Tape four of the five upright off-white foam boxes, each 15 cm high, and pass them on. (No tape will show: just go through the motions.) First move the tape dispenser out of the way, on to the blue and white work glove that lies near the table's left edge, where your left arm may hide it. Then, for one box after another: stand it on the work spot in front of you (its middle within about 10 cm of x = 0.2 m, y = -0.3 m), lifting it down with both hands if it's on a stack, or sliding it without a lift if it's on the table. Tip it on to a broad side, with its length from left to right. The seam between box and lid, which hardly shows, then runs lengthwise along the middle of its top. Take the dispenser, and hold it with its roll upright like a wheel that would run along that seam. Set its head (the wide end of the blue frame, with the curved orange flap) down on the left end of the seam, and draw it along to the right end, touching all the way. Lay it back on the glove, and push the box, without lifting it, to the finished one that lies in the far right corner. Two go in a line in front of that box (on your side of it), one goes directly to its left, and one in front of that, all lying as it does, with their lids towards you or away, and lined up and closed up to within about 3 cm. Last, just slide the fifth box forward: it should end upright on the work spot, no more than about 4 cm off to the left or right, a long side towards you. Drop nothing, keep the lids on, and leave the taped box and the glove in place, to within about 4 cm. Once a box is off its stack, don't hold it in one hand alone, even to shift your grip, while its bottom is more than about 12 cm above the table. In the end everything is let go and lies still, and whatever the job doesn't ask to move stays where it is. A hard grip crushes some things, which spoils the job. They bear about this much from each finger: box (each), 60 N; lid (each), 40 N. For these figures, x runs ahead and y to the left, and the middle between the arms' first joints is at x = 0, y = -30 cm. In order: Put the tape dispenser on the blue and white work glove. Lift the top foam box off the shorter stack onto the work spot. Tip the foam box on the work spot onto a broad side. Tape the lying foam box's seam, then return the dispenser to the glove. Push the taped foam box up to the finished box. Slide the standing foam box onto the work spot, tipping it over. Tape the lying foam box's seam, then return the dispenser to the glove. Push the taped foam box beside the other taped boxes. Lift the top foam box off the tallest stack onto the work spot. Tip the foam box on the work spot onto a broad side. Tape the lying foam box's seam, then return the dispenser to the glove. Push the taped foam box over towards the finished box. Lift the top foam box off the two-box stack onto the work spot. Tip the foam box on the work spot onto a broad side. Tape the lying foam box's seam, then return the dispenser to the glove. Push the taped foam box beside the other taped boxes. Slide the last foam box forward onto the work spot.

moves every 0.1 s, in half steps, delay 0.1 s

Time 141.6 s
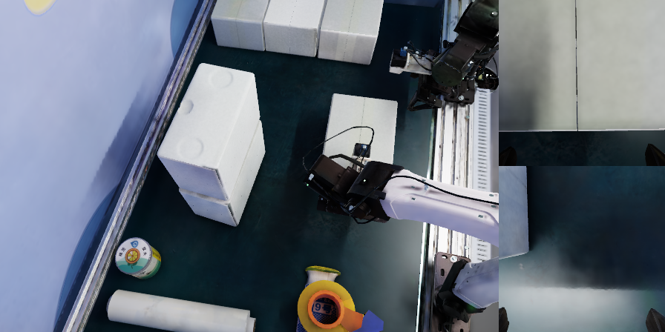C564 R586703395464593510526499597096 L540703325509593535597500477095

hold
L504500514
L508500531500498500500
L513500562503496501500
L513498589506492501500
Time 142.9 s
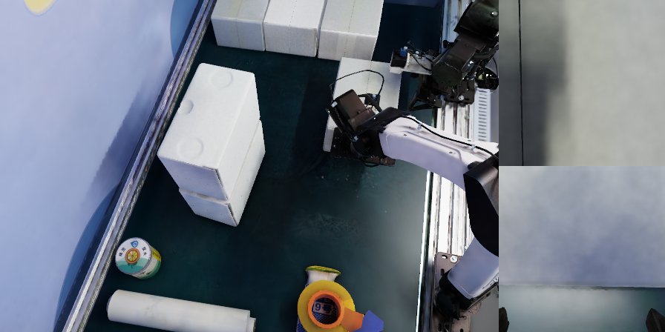C564 R586703395464593510526499597096 L551707361515591540596496473095

L491474586523498502500
L488474567520498502500
L489474550518498503500
L487476544517498504500
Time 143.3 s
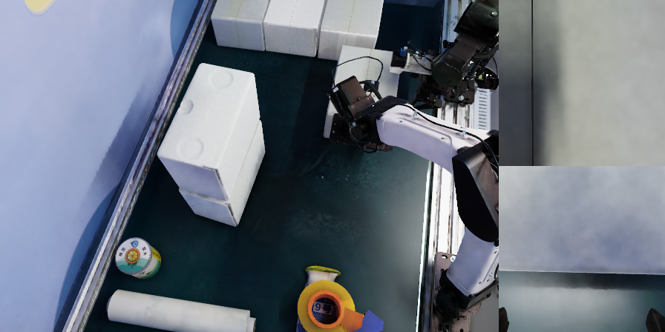C564 R586703395464593510526499597096 L552706369516589543596496473095

L487476539517496504500
L487476539517496504500
L487476539514498503500
L487476539515498505500
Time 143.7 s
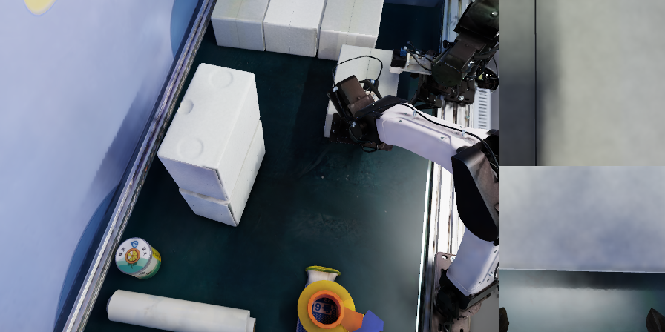C564 R586703395464593510526499597096 L552706370516589544596496473095

L486478535514498503500
L490482525511498502500
L494490513506498501500
L497496507
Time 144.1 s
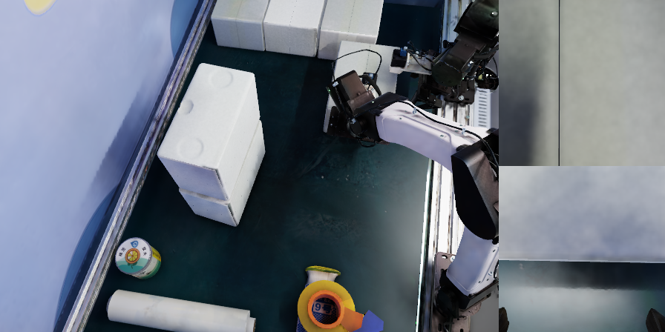C564 R586703395464593510526499597096 L550704374514586549597499474095

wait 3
L501502497
L501502497
L500502496
L500502496
L501502497
L501502497
L500502496
L501502497
hold
hold
L501502497
hold
R488500503 L496492474
R476500508 L489482453
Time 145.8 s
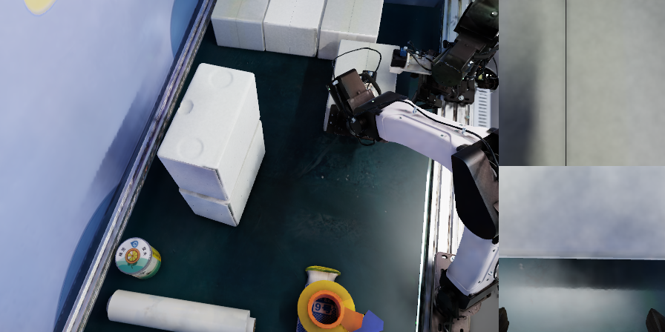C564 R586703395464593510526499597096 L550703375514586550597499474095

R450500515 L479462411
R429498514 L477446373
R404496513499494506500 L483450383
R393496511498490508500 L499466413499508498500
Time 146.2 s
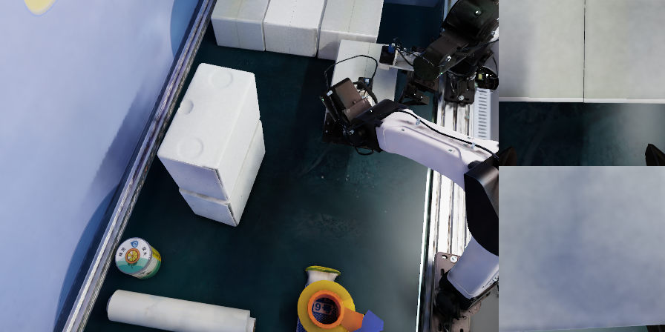C564 R579704400467593514530496595096 L545698365511585551597500478095

R375494512497488514500 L515494448495510496500
R355490518497490518500 L524512463494510494500
R337486520498488523500 L521512470494508494500
R328484519498488527500 L518508472495506496500
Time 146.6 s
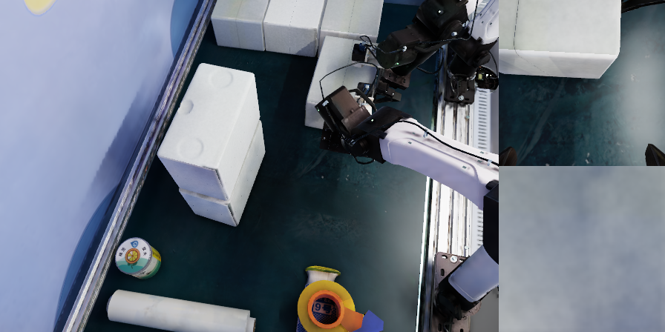C564 R564705405468594515530495595096 L544694360512585551597501476095

R323482519498488530500 L516506473495504496500
R321480520499490532500 L516506476495504496500
R320478522499492532500 L513502480
R318476523500494533500 L506498487
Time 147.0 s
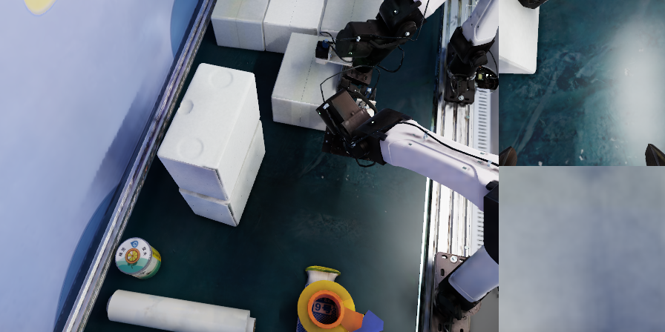C564 R541706410464592515528495596096 L546695358514586549597499474095

R318476523501504532500 L502496492
R318476523501512532500 L500498496
R323478531502510529500
R332478545504508528500
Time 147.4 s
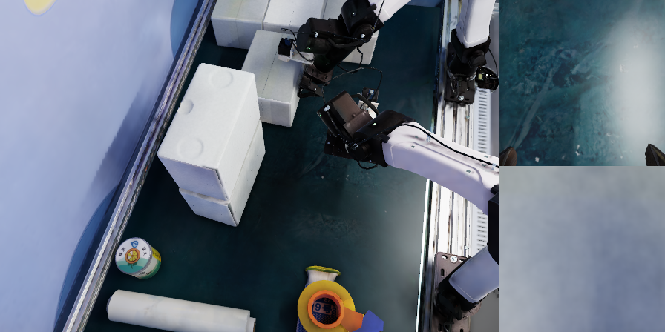C564 R517706413457589516530497595096 L546695356515586549596499473095

R354480554504500526500
R373484554505492523500
R400486544503488519500
R416488532502486518500
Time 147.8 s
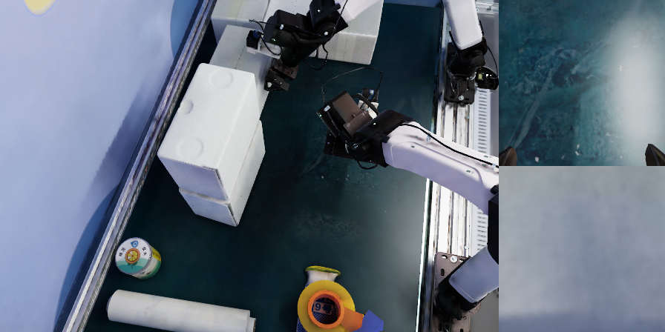C564 R497706421451585518531497595096 L546695356515586549596499473095

R440488517501488516500
R453488508500490514500
R463488502499494513500
R467488500499496513500
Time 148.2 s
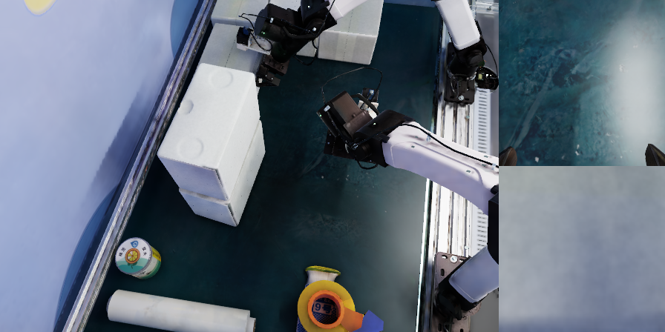C564 R491706424449584517527497596096 L546695356515586549596499473095

R468488499497496514500
R471490499497498514500
R471490499497498514500
R473490498498498511500
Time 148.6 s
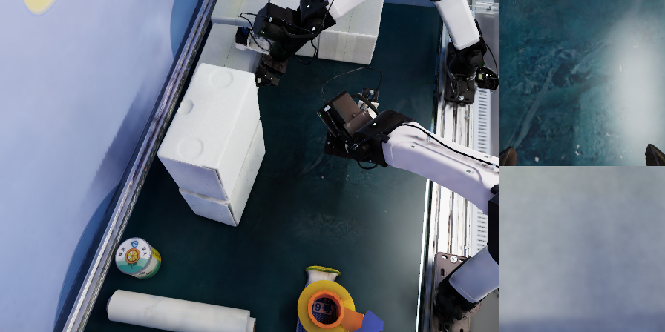C564 R490705424448584517526497597096 L546695356515586549596499473095

R477490498499498510500
R483492499498500508500
R491492501
R496496500
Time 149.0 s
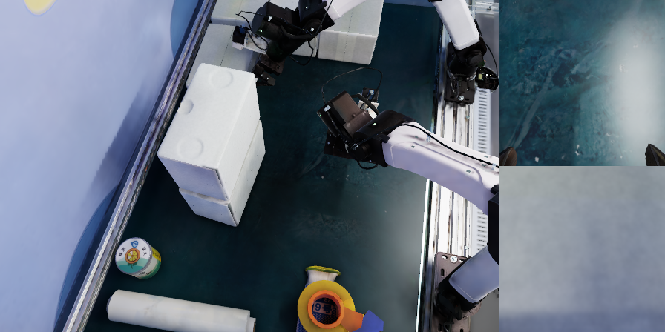C564 R487705424444581515525499597096 L546695356515586549596499473095

hold
hold
R504500502
R504500502
R504500502
R504500502
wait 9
R523492495 L497500499
R543482489 L497498499
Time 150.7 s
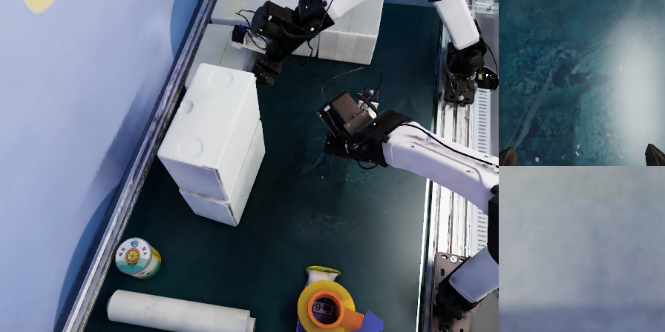C564 R487704424443581515525500597096 L546695356515586549596499473095

R553460479493498497500 L478478483504488495500
R548432467486494500500 L460458471507478489500
R532406454476490503500 L427430440513460480500
R532404442467486500500 L409404423518450472500
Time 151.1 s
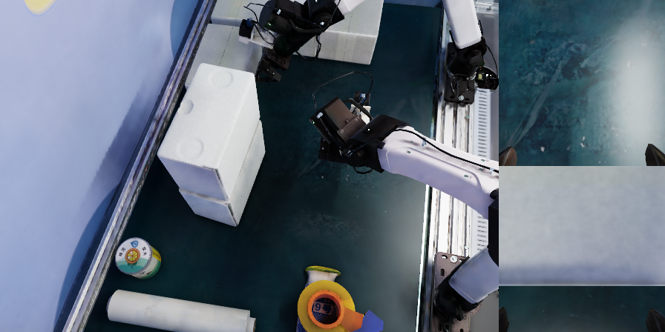C564 R492699423442580513526504596096 L541693353513585551598496481095

R524406437461482498500 L397386409523444469500
R513400435457478499500 L400384405526444467500
R507394436456476502500 L413390403528446466500
R508390441455476504500 L420394404530446465500
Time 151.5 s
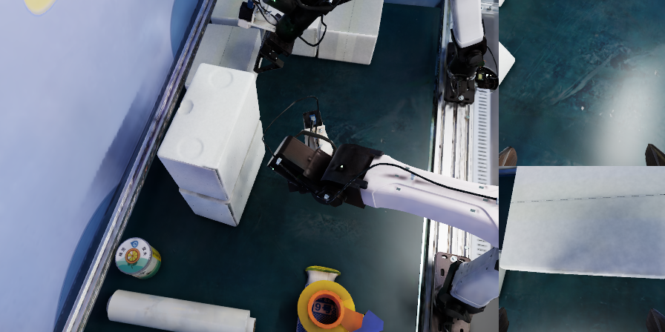C564 R491684416438578496520521596096 L520678336502578563598485515095

R509384440454474505500 L421392408534446464500
R510380437452472507500 L417392413536444463500
R509372433450470508500 L411392423539446461500
R509376428449468509500 L406392434544448461500
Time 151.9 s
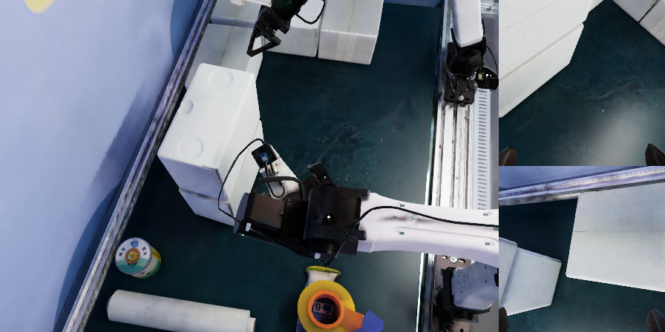C564 R488664411432569475509541591096 L502661318486567573586471542095

R510394418451466505500 L401392456548454460500
R509416409451462500500 L397394475551460461500
R504450401456462494500 L396414507552472462500
R502472395461464491500 L396434526550482464500
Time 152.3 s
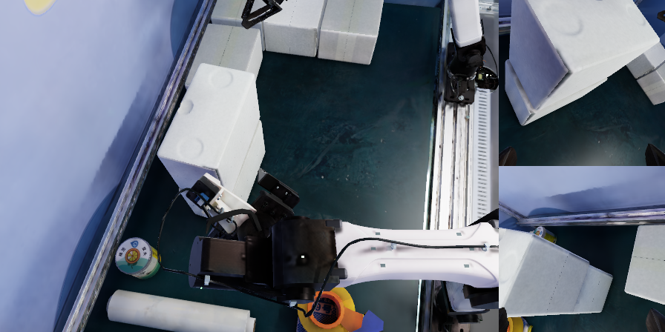C564 R486641402429552453492560580096 L484643309473553581568451555095

R499492397471468488500 L405464541545492467500
R497502391477470491500 L412482548540498473500
R497514398485474491500 L433498552531504478500
R498526411489478490500 L447504555525508484500
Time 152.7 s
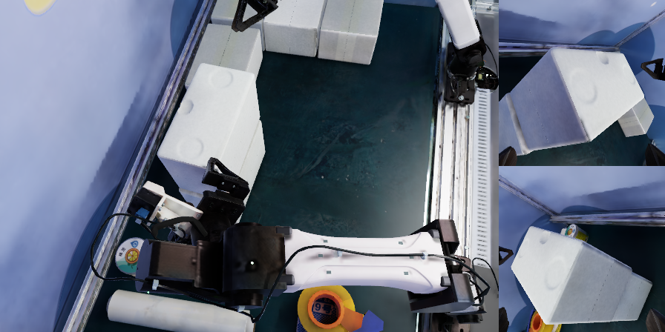C564 R483636390435545439482570569096 L468639312473540588555432548095

R495530425493482493500 L468508554518510491500
R493534433496486493500 L480514548513510494500
R492536439497488495500 L493518545507508496500
R491534442498490497500 L497526544503508498500
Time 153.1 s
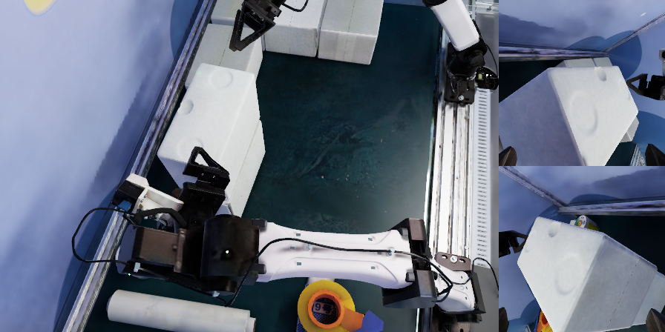C564 R482639382439544434481573566096 L463640319478534591552425541095

R489536445499492498500 L501536542500508496500
R489540448501492497500 L505530542499508498500
R489546453501494494500 L504520536497508502500
R489552457502494492500 L503522531497506502500
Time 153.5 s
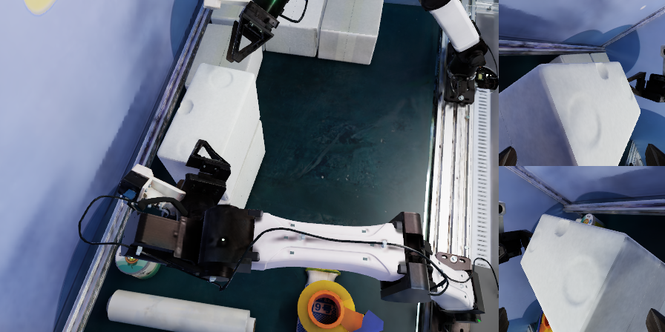C564 R481641376440543432479573565096 L464644324482534592551423538095

R493544467503496493500 L499514522
R496534472501496494500 L496516517
R498528478502494496500 L495510510
R501528478501494494500 L496510509
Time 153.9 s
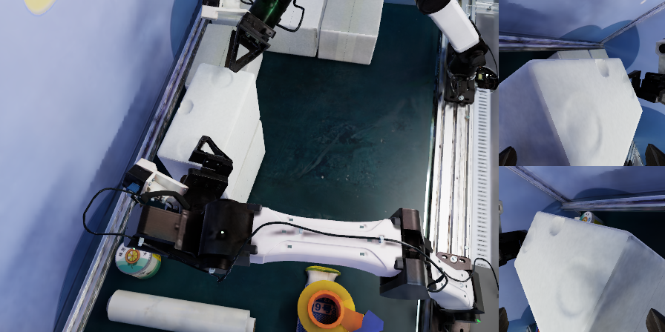C564 R479643373441543432479573565096 L465646327484534593551423537095

R501530478501494494500 L496508509
R502528480501494494500 L496506509
R503526479502494496500 L496500509
R502524480502494496500 L498500508
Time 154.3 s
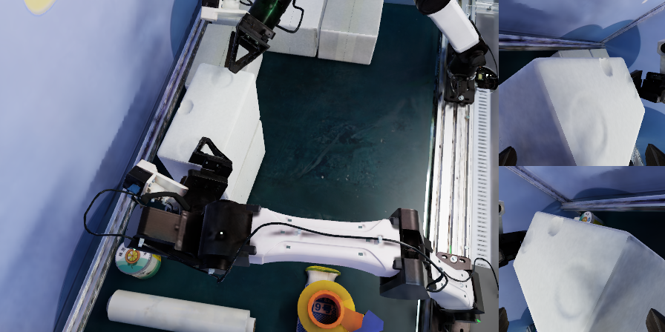C564 R479644373441544432480573565096 L464647327484535592551423538095

R502520485 L498500508
R503512493 L498500504
R503504501
R504498502
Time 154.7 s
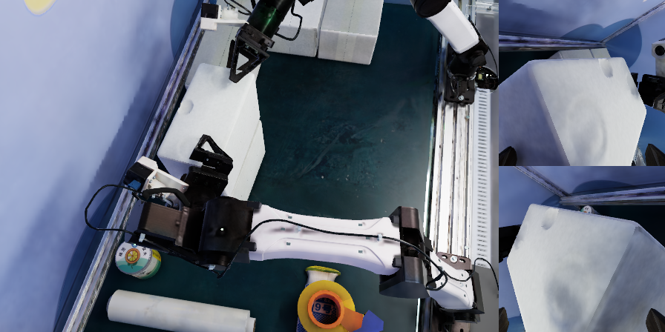C564 R479647371443545431479573565096 L464647328484535592552424538095

R504498502
R504498502
R504498502
R504498502
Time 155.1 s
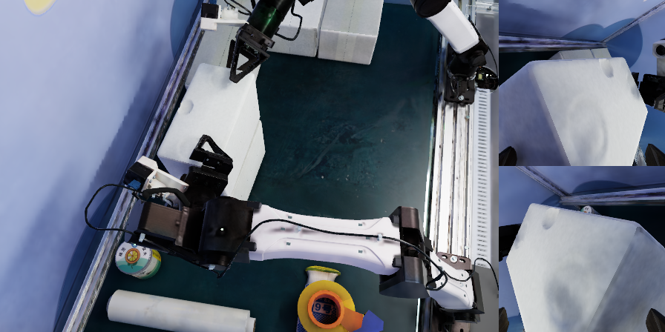C564 R479647371443545431479573565096 L464647328484536592553424538095

R504498502
R504498502
R503496501
R503494501
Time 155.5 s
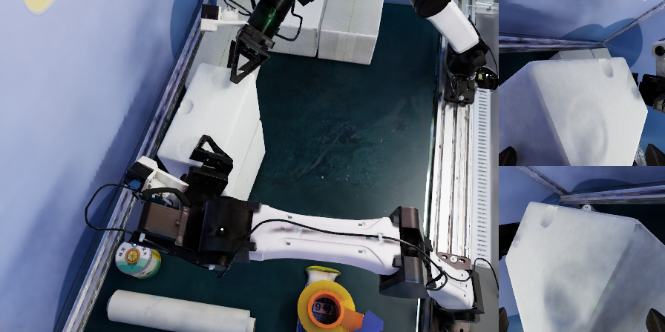C564 R479648370444546431479573565096 L464647328484536592553424538095

R503492501
R500492500
R500492500
R500492500
R500492500
R500492500
R500492500
R503490493498500501500 L507500503500500496500
R506490487499498498500 L512498504
R506490487 L512498504498500494500
R505492485 L514498503498500494500
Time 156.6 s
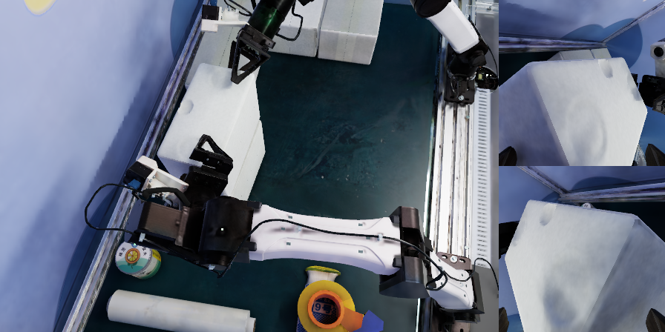C564 R480647370444546431479573565096 L464647328484535592553424538095

R504504483498496497500 L516498507500500493500
R504510481498496497500 L517496508
R512500459493488500500 L532488525506510491500
R517494437490480504500 L550478542512518490500
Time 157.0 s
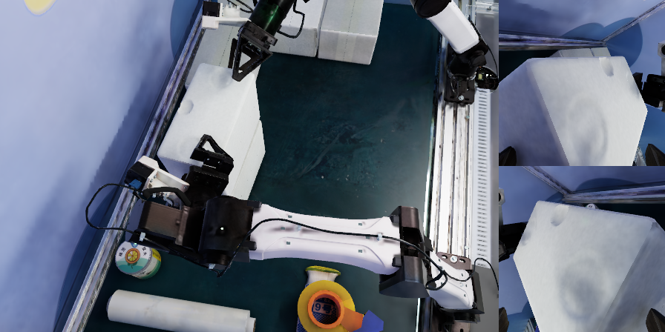C564 R481645369445545430478573564096 L465648328485536592552424538095

R522488427487476506500 L560468550515522490500
R526482417486472509500 L569462561519528488500
R526456417485470517500 L572444561523530495500
R526432417484470527500 L575428559524532501500
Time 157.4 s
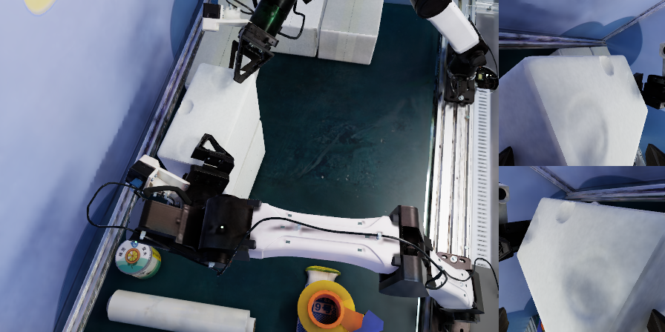C564 R481645368445544429477574564096 L465648329485536592552423538096

R533414418485468528500 L580410559525530503500
R539398419485468533500 L587394559527530505500
R570384423487466532500 L618378556527530505500
R598388426489464531500 L648360551525532506500
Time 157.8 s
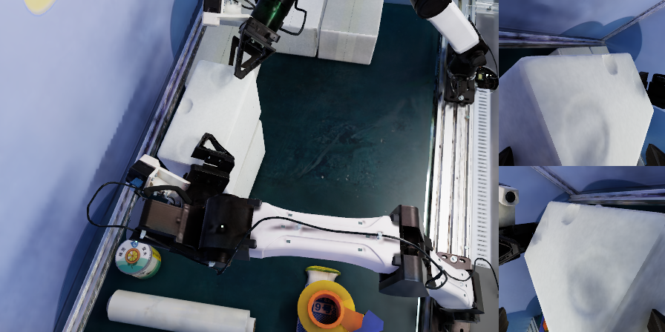C564 R482641368444543429475573563096 L466647329485536592551423538096

R645398430492460524500 L694358548523534502500
R678392430492456524500 L721364547522536501500
R693402431492452524500 L738402544518538491500
R694420429491448520500 L735434543515538483500
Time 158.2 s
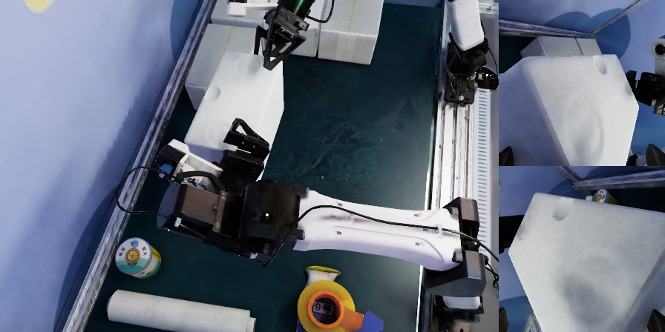C564 R498637369448547428475572565097 L484636329488536592551423537096

R686464428492444510500 L722480544510538475500
R678504426493440500500 L710514545506538468500
R664540427491440489500 L694544545502538466500
R656562428489440483500 L681558547500536467500
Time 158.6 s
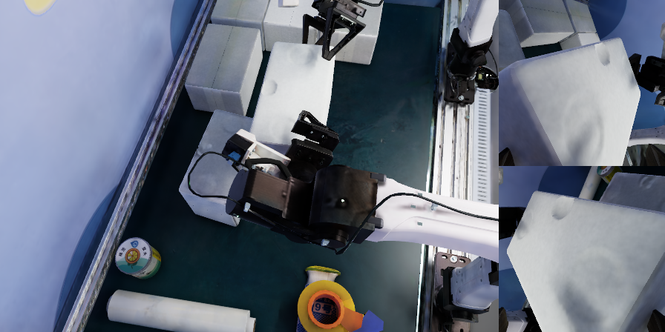C564 R523638370456554428474569568097 L510640330499544590544420539096

R650566431485440484500 L675560545501538476500
R647562433480442487500 L670556544504540481500
R648544435475442494500 L670544541510544489500
R649528437469442500500 L668538538514548496500
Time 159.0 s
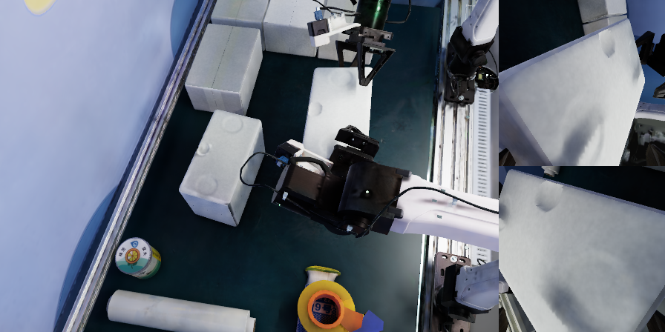C564 R543659372478568430483567572097 L533658332516556581536420548096

R649512437464442506500 L666530535519554504500
R649504439460442511500 L662524532524558508500
R633494437456442516500 L642516531531556511500
R617488438451444519500 L624510528535554514500
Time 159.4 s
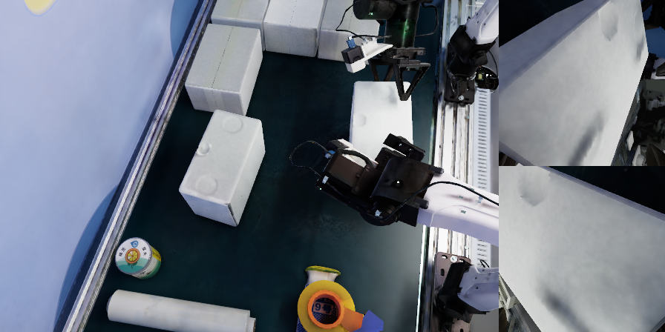C564 R566674373495573432480566572097 L558671333535563569543423547096

R580486440449452520500 L584508528537542514500
R555488444450460522500 L556508529539532513500
R527486450457470518500 L526508526534520512500
R512486455464476518500 L512508523528512511500
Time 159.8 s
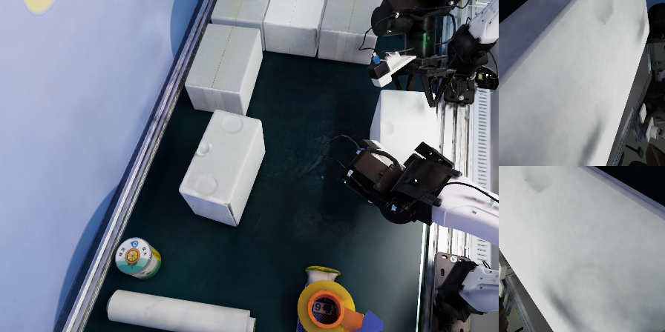C564 R581682373506571430473569568097 L571680331545565561552425541096

R502480458469482515500 L506494525527510509500
R503484463474484512500 L506484525526510507500
R503484467475486509500 L506474529529510505500
R503484467476486508500 L508472531529510505500
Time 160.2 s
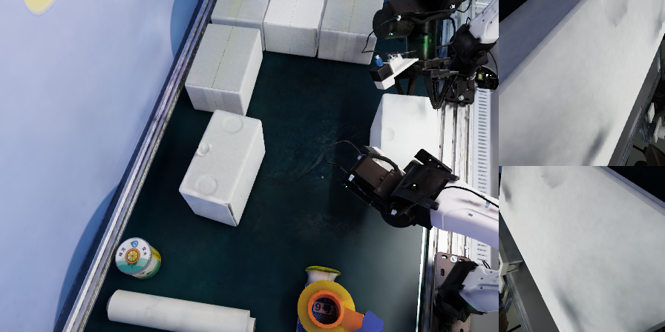C564 R582683372506569428469570564097 L571685330544567560553427543096

R501484468476486508500 L508472531529510505500
R501484468476486508500 L506472529529510505500
R501484468476486508500 L506470529531510504500
R503484467476486508500 L508472531531510504500
R501484468476486508500 L508472531531510504500
R501484468476486508500 L506470529531510504500
R502494492486496500500 L500480507518502503500
R502506518496506493500 L494490483507494503500
R508512521497506492500 L498498475507494503500
R518518522500504493500 L511506469503498501500
R548532512498492494500 L541526467502510499500
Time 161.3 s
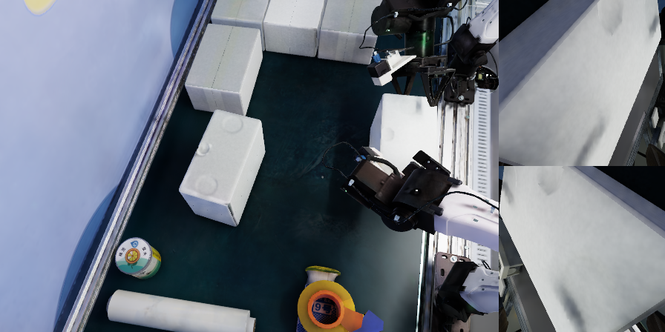C564 R580683374503568427470571564097 L569683329540567563556428541096

R565540506496482498500 L562540463503518498500
R568542502493478500500 L566540466505520497500
R561534499492478503500 L560532472507520500500
R541522498494484502500 L541518483506516498500
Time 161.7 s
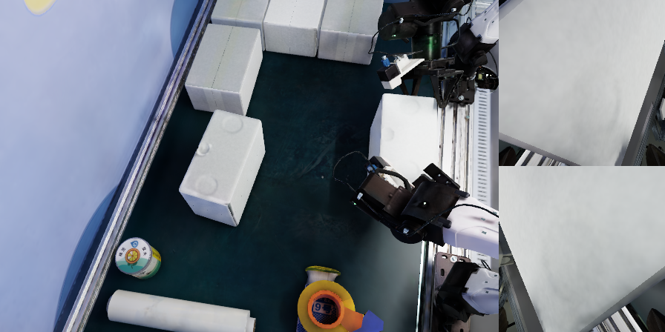C564 R588688375507567426465571562097 L574688325542567561560429537096

R526510496494490499500 L530510488505510497500
R516506495496494498500 L521506492503506493500
R514506496497496495500 L521506492502504492500
R515506498497496495500 L521506492499502491500
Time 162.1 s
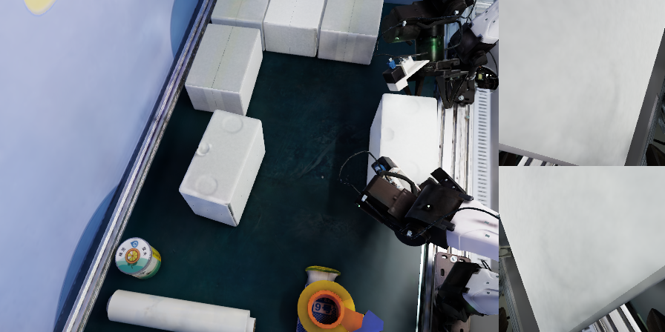C564 R590689375508567426461571559097 L576689324543567561564430532096

R517506497498496494500 L521506492499500491500
R515506498498496494500 L516504492499500491500
R511504498498498494500 L513500494498500494500
R507504500 L508498497
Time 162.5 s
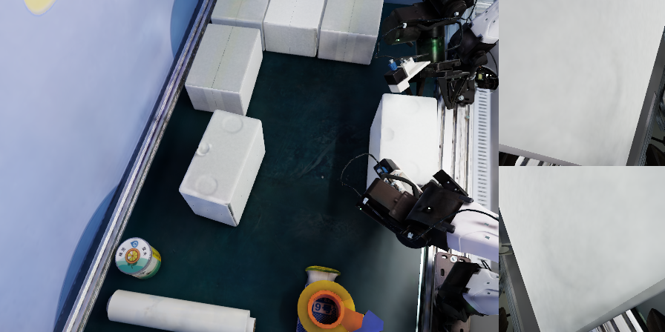C564 R591690375509566425461571558097 L578690323545565561562428531096

R506504501 L505500497
L503500498
hold
hold
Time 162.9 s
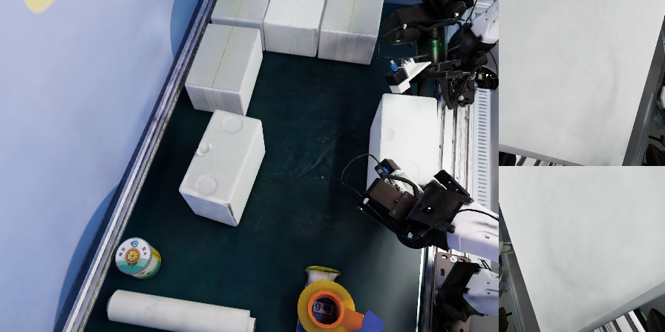C564 R591690375510565425461572557097 L579690323546565560562428531096

hold
hold
hold
hold
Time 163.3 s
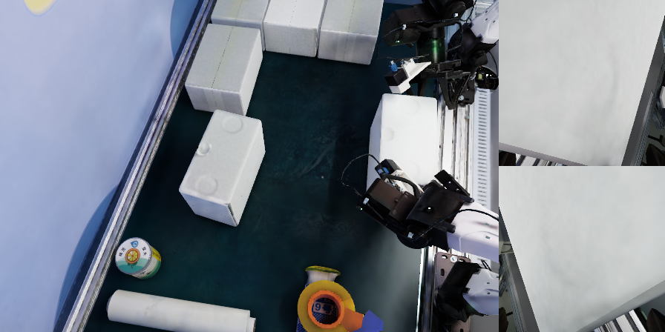C564 R592690375511565425461572557097 L579690323546565560561427531096

R496500493 L506502506500504500500
R493500485500496500500 L513502513500508500500
R490500480 L515502516500510500500
R488496477501496502500 L510502520501510502500
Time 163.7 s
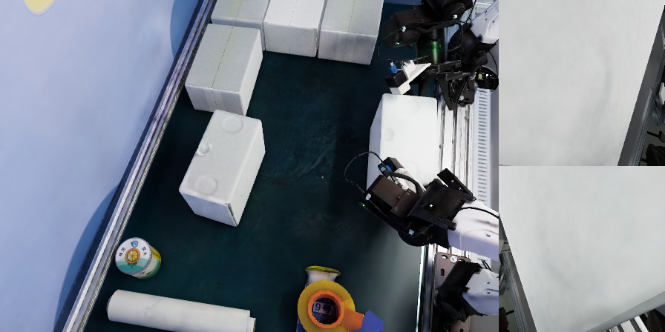C564 R592691374513565425462573557097 L581690323549565558562427530096

R484492482 L501502516
R480490487500500507500 L494500513
R475480487493500511500 L488492519509500504500
R474474481490498514500 L487484525515502505500
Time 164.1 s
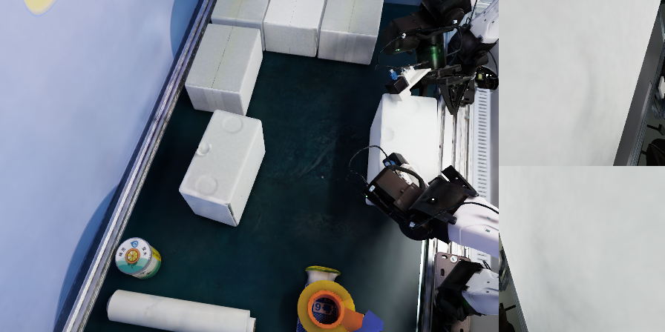C564 R593692372516565426462573557097 L583690325551565556562427528096

R470458472480496520500 L485472536526506507500
R467448462473492524500 L484462546534508509500
R461434465473494524500 L478448547536506508500
R453418463469496526500 L471432551539504509500
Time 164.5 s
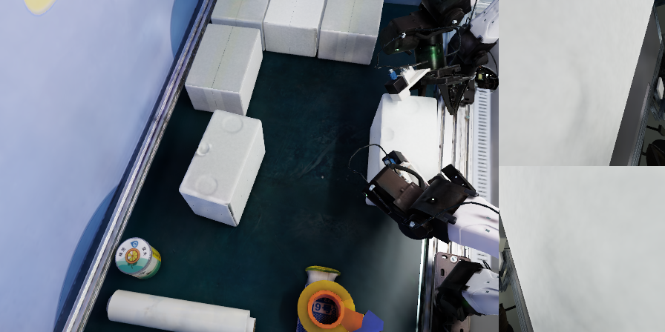C564 R592691372515564425461574555097 L583690326551564558563426526096

R431390466469502529500 L449404561541496509500
R410366469466506533500 L428378569544490510500
R384364474467512535500 L402376576544484513500
R372374477469512536500 L386384581544482513500
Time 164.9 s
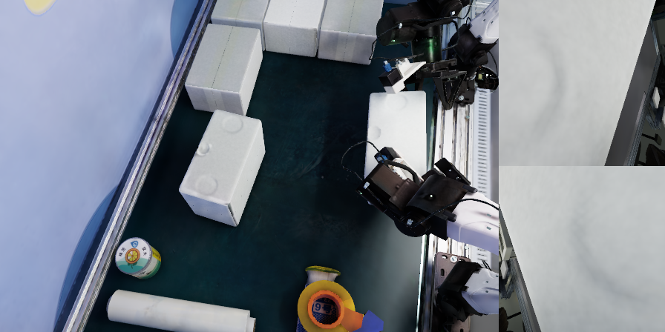C564 R586684372510564424465574558097 L577684328547563562560426531096

R366400478470510535500 L376408585542484514500
R365418481470508535500 L371424588541486517500
R374454480473504536500 L377460587541492519500
R377480481475502539500 L381488585540496522500
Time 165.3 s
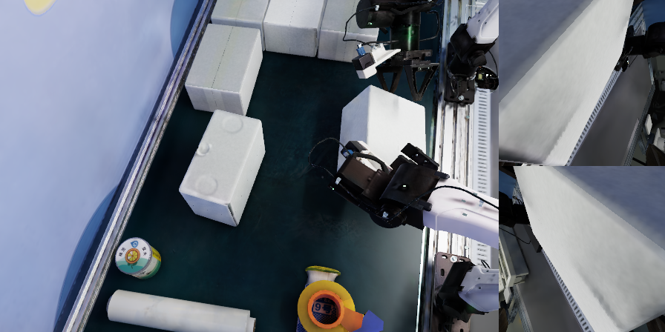C564 R570680376500565424472573562097 L561679333538564567553426540096

R387492479478500540500 L395504578538500523500
R396496478480498539500 L406504576537502524500
R416490472481496533500 L427490568537506524500
R430482471481494533500 L441482563535508523500
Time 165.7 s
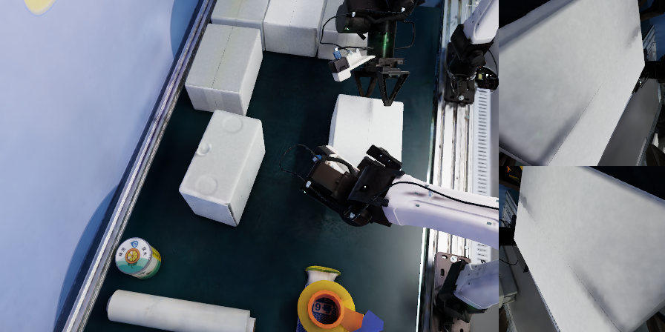C564 R558688378493566425475572565097 L548688337532565569551427545096

R445468466480490532500 L455470559535510523500
R448466467481490533500 L456468558535510523500
R450464465481488533500 L458468557537510524500
R452462464479488534500 L460466556537512524500
